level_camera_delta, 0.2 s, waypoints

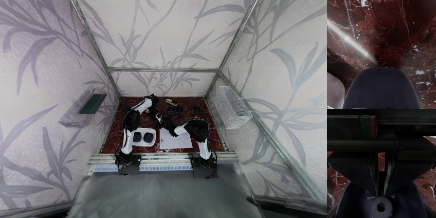R -55 782 487, -72 31 62, 65 -1 76, 84. L -78 776 506, 11 99 -10, 66 1 75, 10. Camera 867, 2 78 63, 100 -2 0

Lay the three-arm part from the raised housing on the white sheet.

R500500500500500500493 L498488495498500501494
